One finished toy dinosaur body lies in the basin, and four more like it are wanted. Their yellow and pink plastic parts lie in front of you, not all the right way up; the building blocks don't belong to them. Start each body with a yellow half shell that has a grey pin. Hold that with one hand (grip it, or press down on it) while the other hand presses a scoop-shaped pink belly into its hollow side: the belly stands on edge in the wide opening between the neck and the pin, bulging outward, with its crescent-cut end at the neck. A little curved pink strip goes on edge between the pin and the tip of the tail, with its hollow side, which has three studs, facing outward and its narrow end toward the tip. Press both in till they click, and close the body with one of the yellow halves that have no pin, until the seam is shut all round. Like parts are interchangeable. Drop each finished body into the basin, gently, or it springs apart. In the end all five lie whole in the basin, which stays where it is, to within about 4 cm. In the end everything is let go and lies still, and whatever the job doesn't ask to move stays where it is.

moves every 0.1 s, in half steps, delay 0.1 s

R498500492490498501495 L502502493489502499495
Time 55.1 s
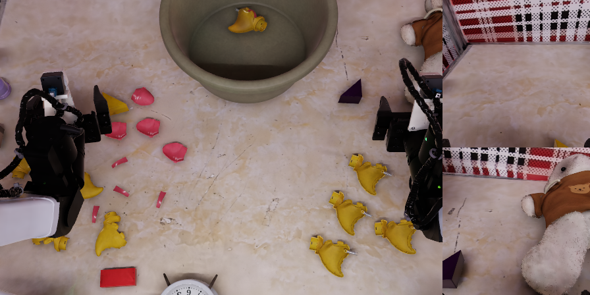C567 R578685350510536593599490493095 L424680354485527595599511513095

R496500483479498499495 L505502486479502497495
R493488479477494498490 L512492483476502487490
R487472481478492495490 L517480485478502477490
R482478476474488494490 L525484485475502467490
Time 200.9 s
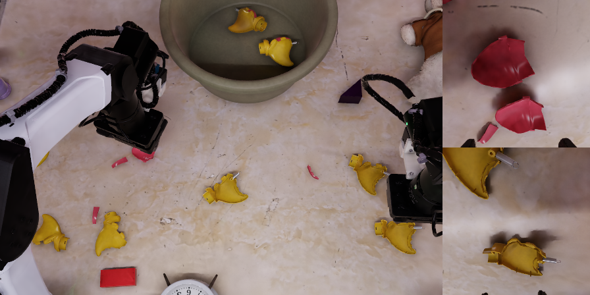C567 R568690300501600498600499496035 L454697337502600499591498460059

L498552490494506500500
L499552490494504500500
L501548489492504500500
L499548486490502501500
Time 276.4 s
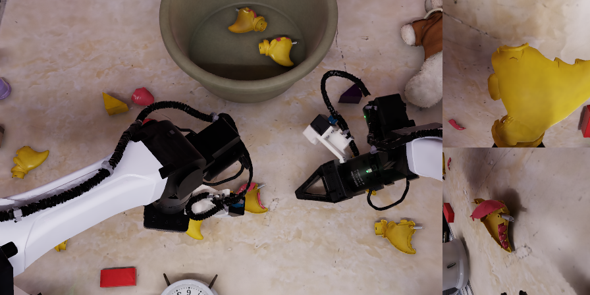C567 R527699312419558488552579534010 L471687302477597506496505400021

L610476510542426487500
L599500516534440489500
L582522521525452494500
L545524522516466498500
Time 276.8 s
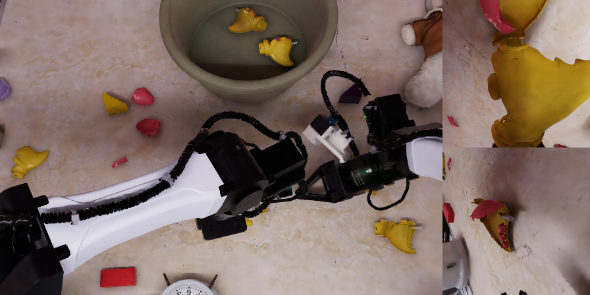C567 R527699312419558488552579534010 L488686302477596515525521405021

L522516521510478499500
L511498518510486498500
L513488517509492496500
L510488516509494496500
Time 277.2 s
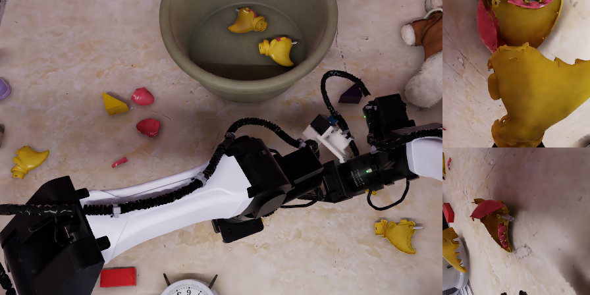C567 R527699312419558488552579534010 L491690302474596515533523408021

L508488515507496496500
L508490515507496496500
L508490515507496496500
L508490515507496496500
L505492511506498499500
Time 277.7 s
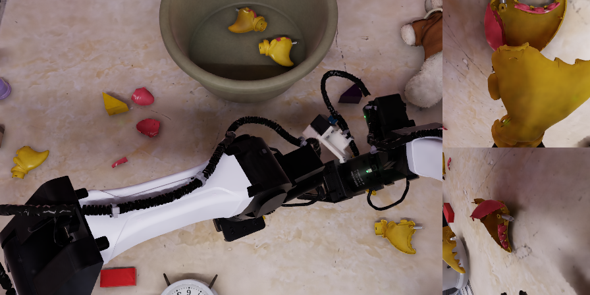C567 R527699312419558488552579534010 L492690303475595516534524409021

L502496508
hold
hold
hold
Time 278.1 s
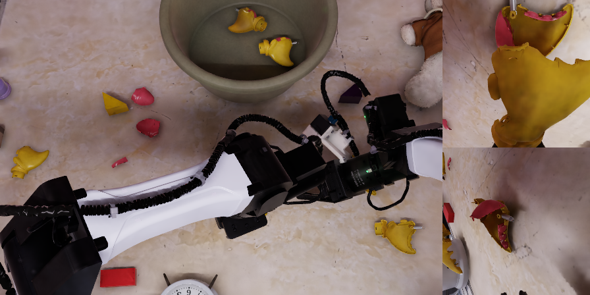C567 R527699312419558488552579534010 L492689304476595518535526410021

hold
L506508500501494498500
L513514501505490495500
L516526506505490495500
L517534510503494495500
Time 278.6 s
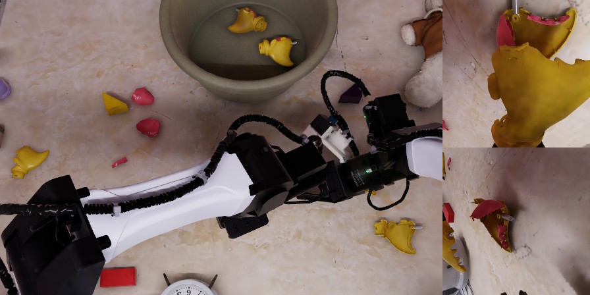C567 R527699312419558488552579534010 L493690305476595519538527411021

L513534509
L508532508
L503522505
L499518502
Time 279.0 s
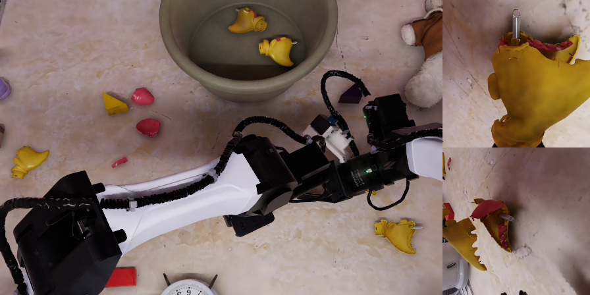C567 R527699312419558488552579534010 L496694307477596519540527413021

L495514497
L493512496
L492512494
L490512492
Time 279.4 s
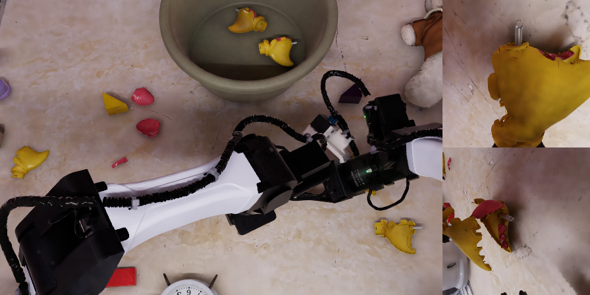C567 R527699312419558488552579534010 L496695307479596520541527413021

L490512492
L490512492
L492508494
L497504497
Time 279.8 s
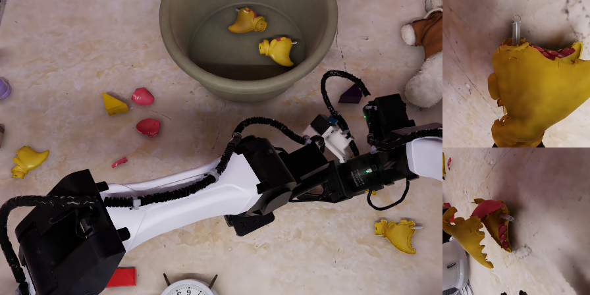C567 R527699312419558488552579534010 L496696307478596519541527413021

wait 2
L498504499
L498504499496502501500
L498506500
L499506502
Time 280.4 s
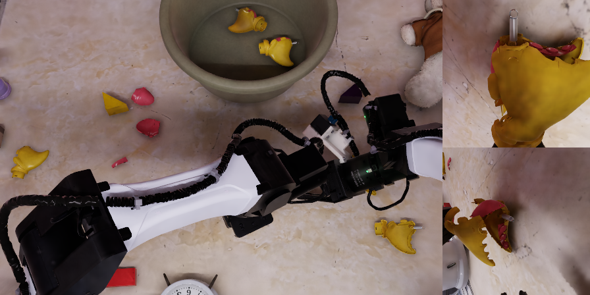C567 R527699312419558488552579534010 L495696307477595519540527412021

L499508502
L498510500
L498510500
L500510502
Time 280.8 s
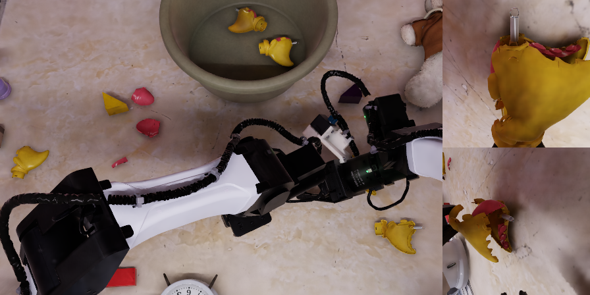C567 R527699312419558488552579534010 L494698307476595519539527412021

L501510504
L501512504
L499514502
L499514502
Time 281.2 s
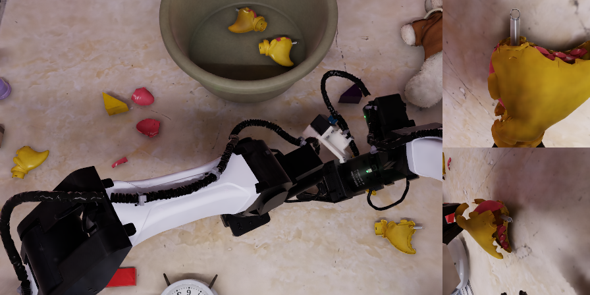C567 R527699312419558488552579534010 L494699308476595518539527412021

L499514502
L501512504
L500512500
L500514498496500499500
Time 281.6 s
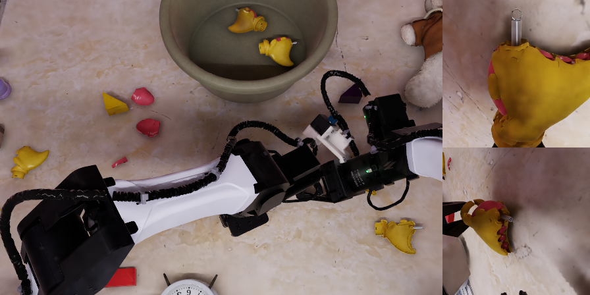C567 R527699312419558488552579534010 L493701308477595519540527412021

L499516496
L501514496494500500500
L501512496
L501512496
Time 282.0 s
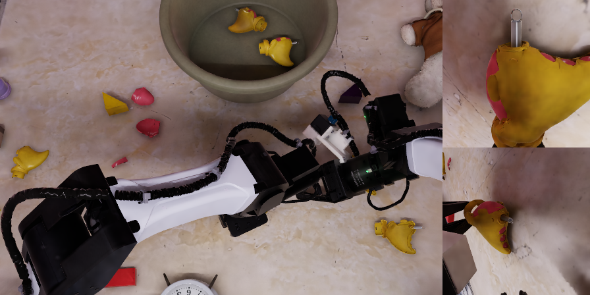C567 R527699312419558488552579534010 L493702308476595518539526412021

L501512496
L501510496
L501510496
L501510496
L501510496
L501510496
L501510496
L480476485490500511500
L458444471485500520500
L465402482487500516500
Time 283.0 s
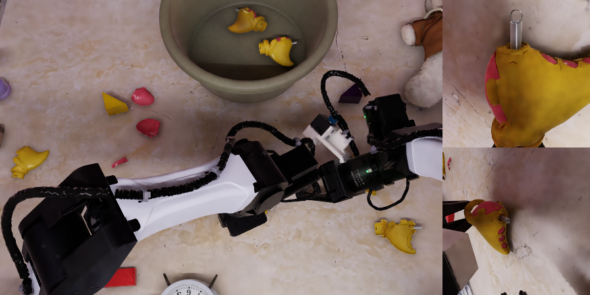C567 R527699312419558488552579534010 L492702307475596516539525411021

L479366499495502505500
L498340532505500488500
L501324551511500477500
L497324571515500469500
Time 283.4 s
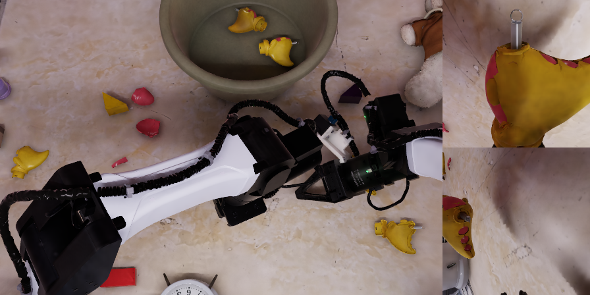C567 R527699312419558488552579534010 L492689310474596512539522411021

L494330582516500467500
L492352591516500467500
L493366597516502467500
L495390604514502467500
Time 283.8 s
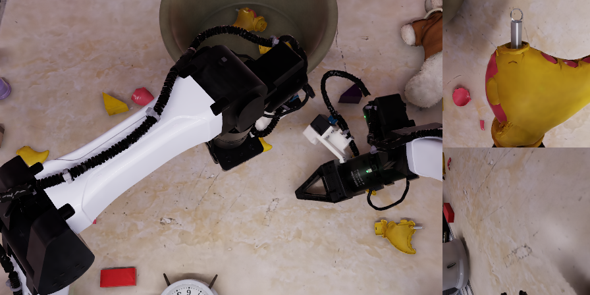C567 R527699312419558488552579534010 L493667326492598520547521414021

L501414609515504469500
L506438620517504471500
L511448627521504468500
L521452639530504464500
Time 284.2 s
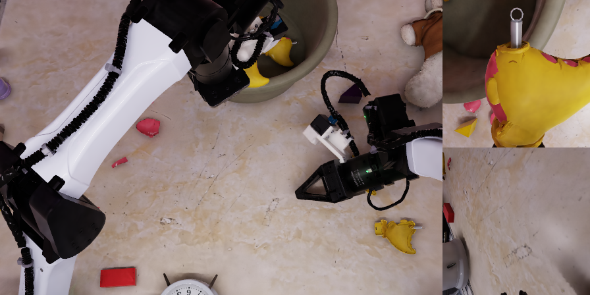C567 R527699312419558488552579534010 L492657347506596528553520418021

L527452648538504462500
L516478613528504470500
L505502579515504480500
L517502582519504479500
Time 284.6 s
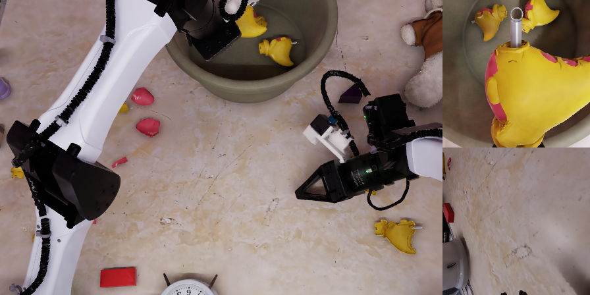C567 R527699312419558488552579534010 L491658368518591537557521421021

L536494609530502472500
L539508612531502474500
L531516599527500477500
L523532577522500482500
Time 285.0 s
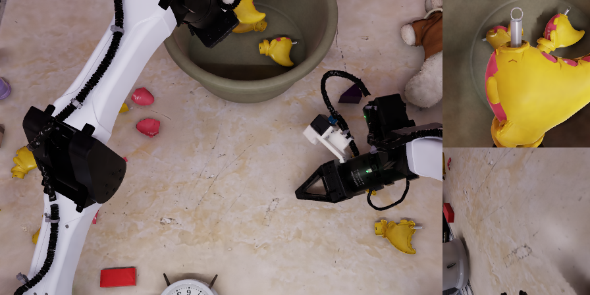C567 R527699312419558488552579534010 L492668381524588541559520422021

L524548570519500485500
L523574552510502491500
L522582540505502495500
L521564528505502497500
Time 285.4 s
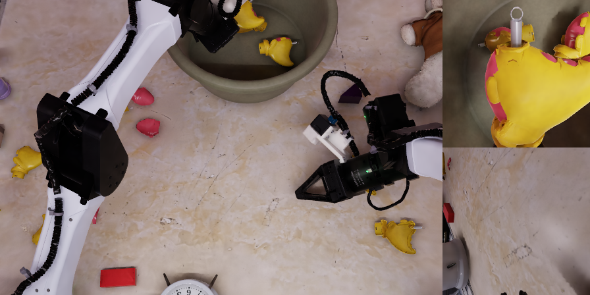C567 R527699312419558488552579534010 L493684388525588541561518423021

L520540524505502497500
L520504524511502495500
L520482524513502493500
L520462524515502492500
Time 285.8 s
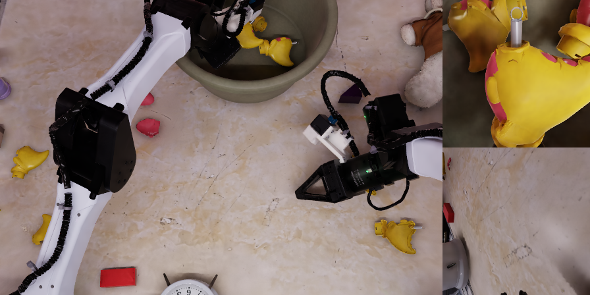C567 R527699312419558488552579534010 L493699389523590536560516422021

L518456522515502492500
L517458518513502493500
L517456518513502493500
L517456518513502493500
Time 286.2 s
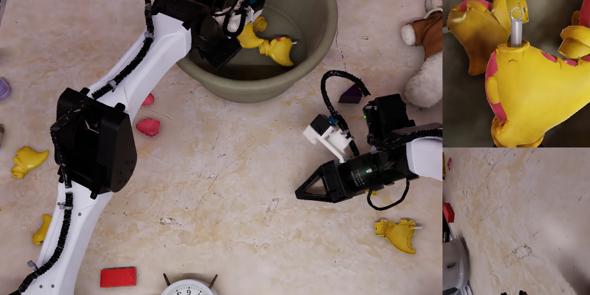C567 R527699312419558488552579534010 L493699389523590537560516422021

L517456518513500493500
L514460515511500493500
L511472510507500496500
L509482504
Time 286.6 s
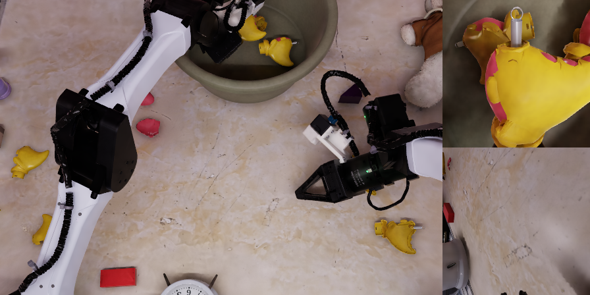C567 R527699312419558488552579534010 L495696392525588540560518422021

L506488500
L503496497
hold
hold
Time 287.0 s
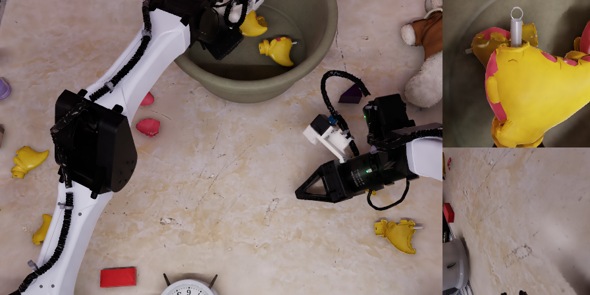C567 R527699312419558488552579534010 L495694393526587542560519422021

R516492482490500486527
R532486465482498471527
R540472480498490457515
R544458501518482450500
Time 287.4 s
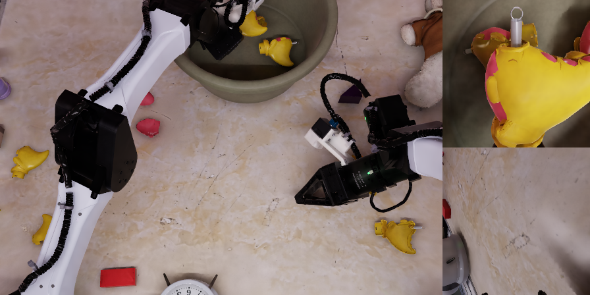C567 R529698310423563485557577530036 L495694393526587542560519422021

R546458519531474445500
R549466521535470442500
R555476521534470440500
R560482524534470438500
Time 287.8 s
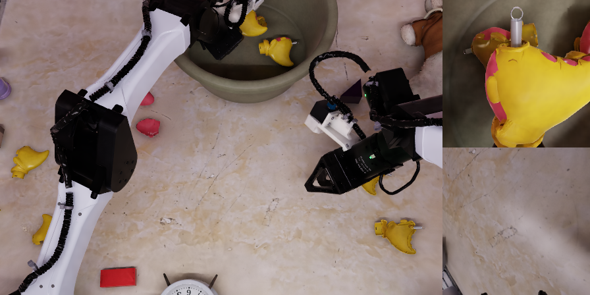C567 R533691315442581490568555548036 L495694393526587542560519423021

R561482528536470437500
R560478534536470437500
R561478538538470437500
R562476542538470437500
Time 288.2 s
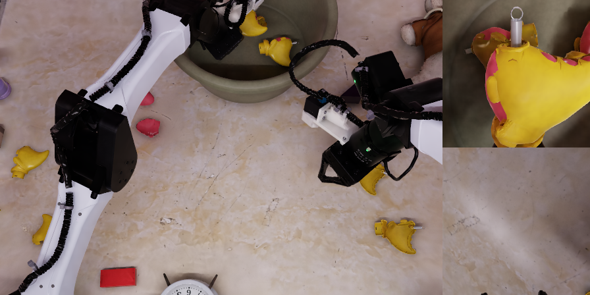C567 R539689319467594498571526566036 L495694393526587542560519423021

R561476545538470437500
R557476547538470437500
R544476553539472443500
R533478558541474449500
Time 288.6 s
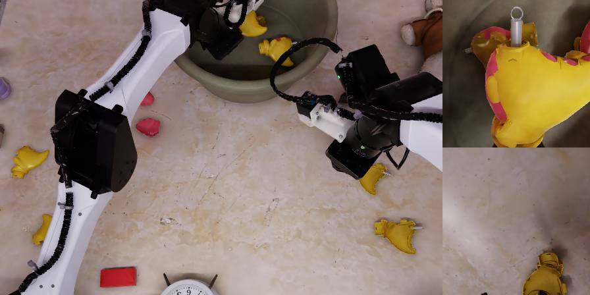C567 R545687324493599510562496578036 L495694392526587541560519423021

R525500541531476459500
R522522523520480466500
R524534504508486475500
R522534497501492481500
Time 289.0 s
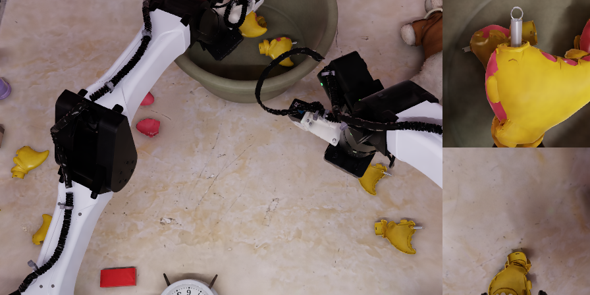C567 R547689327509597522550477584036 L495694392526587541560519423021

R515520502501496487500
R510512506501498489500
R509508504502500491500
R507506502502500493500
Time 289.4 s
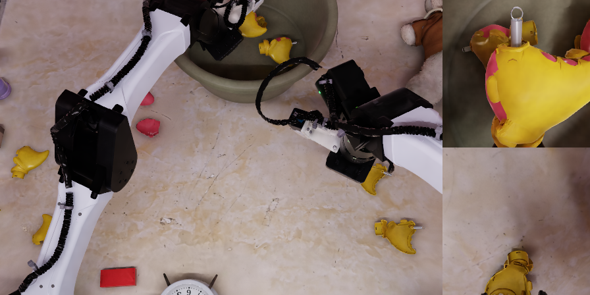C567 R549691327512597522547475585036 L495694392526587541561519423021

R507506502502500493500
R507506502500500494500
R506506500
R504506501
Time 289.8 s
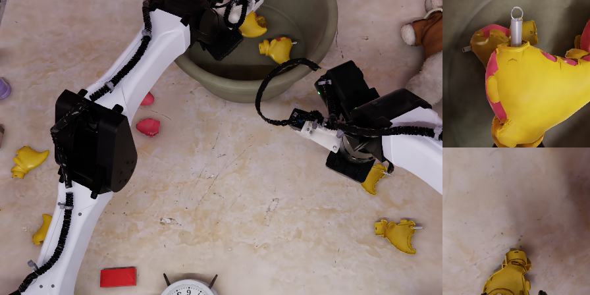C567 R549692327513597522546474585036 L495694392526587541561519423021

hold
hold
hold
hold
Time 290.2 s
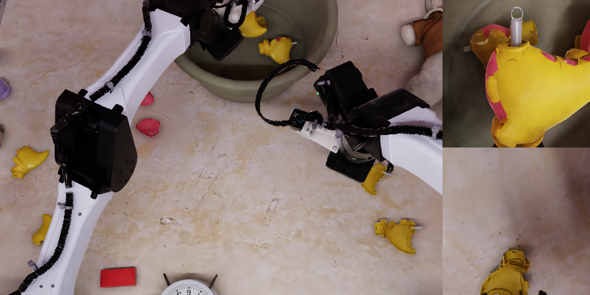C567 R550692327515596522546473585036 L495694392526587541561519423021

R500518506 L500498500502500500514
R498536515500504500500 L500498500502500500514
R501544518 L485474473493500504509
R502542518 L473444449485502506500
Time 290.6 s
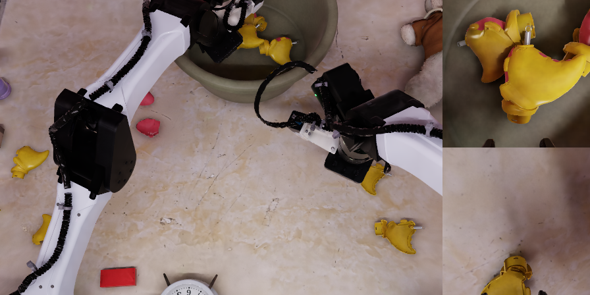C567 R549696328515597521546474585036 L494695391525588540560518422034

R504528517 L468392448492502502500
R504518517505502503500 L473354457503502497500
R504516516 L470344456511504493500
R505518513 L463352450513504493500
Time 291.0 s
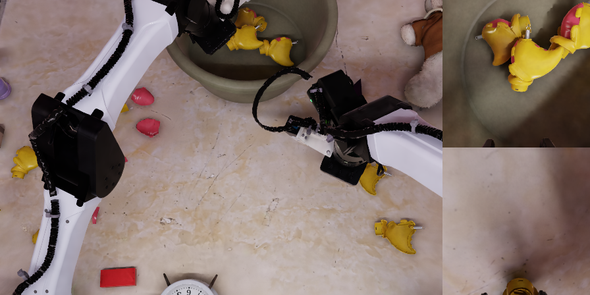C567 R549701329515597521546474585036 L491677385525588541560518422034

R509518512 L447390435507504494500
R509518512 L437426431503504495500
R507514511 L431468431
R506512509 L436490436501504498500
